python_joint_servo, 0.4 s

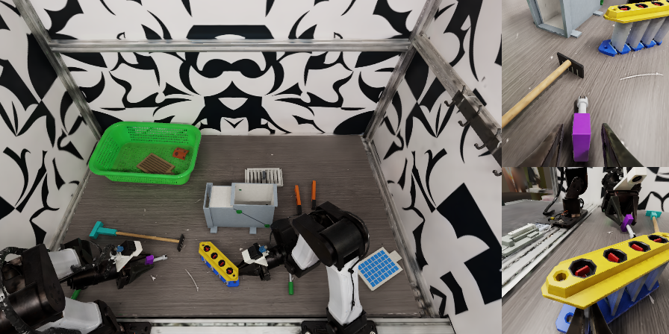R joints 30 116 25 51 -75 -40, 161 -25 34, -31 94 -17, 95 31 1, 4. L joints 30 84 21 -31 62 97, 194 244 33, 39 -79 -48, -89 -45 1, 35. Camera -108 -57 884, 62 -1 -79, -1 -100 1
right.servo_j([0.516, 2.024, 0.438, 0.882, -1.304, -0.701])
right.gripper.move(0.004)
left.servo_j([0.527, 1.469, 0.362, -0.549, 1.074, 1.686])
left.gripper.move(0.035)

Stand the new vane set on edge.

right.servo_j([0.534, 1.871, 0.504, 0.644, -1.263, -0.669])
right.gripper.move(0.000)
left.servo_j([0.566, 1.461, 0.398, -0.669, 1.069, 1.779])
left.gripper.move(0.036)
